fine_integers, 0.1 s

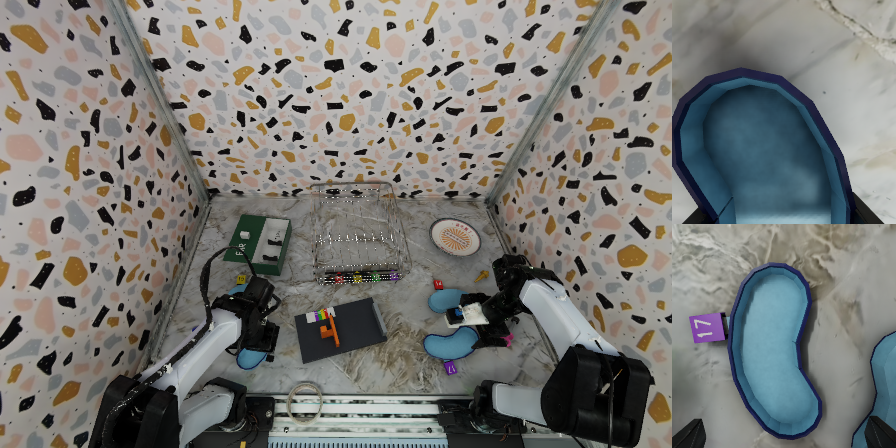R 183 -295 99, -5 29 -96, 99 13 -2, 90. L 156 264 50, 7 1 -100, -12 -99 -1, 68. Camera -110 67 870, 64 -1 -77, 1 -100 2
18279,-29530,9915,-19160,-21714,-2670,8953,15617,26407,5005,-31239,1882,-1047,6765

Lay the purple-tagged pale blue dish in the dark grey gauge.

16433,-28317,10409,-17588,-22510,-3034,9078,15502,25033,5111,-30583,9900,-1969,5540
